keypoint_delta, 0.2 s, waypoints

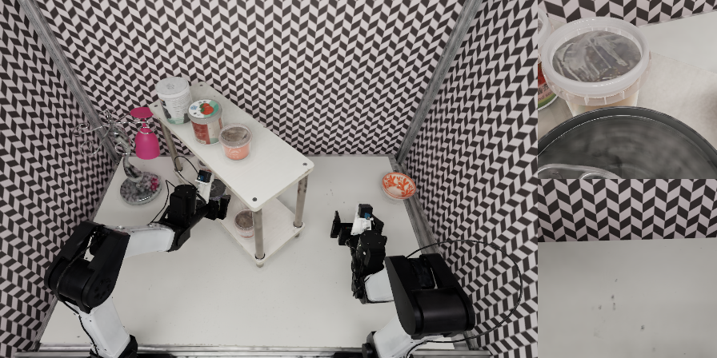R 247 756 485, 3 18 98, 100 0 -3, 90. L -180 766 574, 32 42 85, 94 0 -35, 90. Camera 883, -1 77 64, 100 1 0

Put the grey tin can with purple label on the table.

L500500500500500500500500500
